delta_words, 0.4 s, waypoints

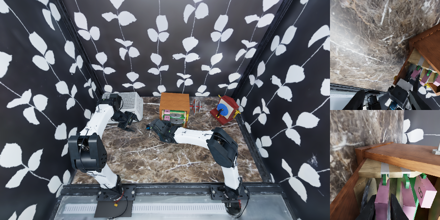R 12 734 497, 3 56 83, 6 -83 55, 22. L -171 680 442, 51 85 12, 37 -34 86, 60. Camera 856, 1 77 64, 100 -1 0

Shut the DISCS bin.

R up 44 near 52 tipaway 1 cw 3 tipleft 11 close 1 L right 0 cw 1 open 1
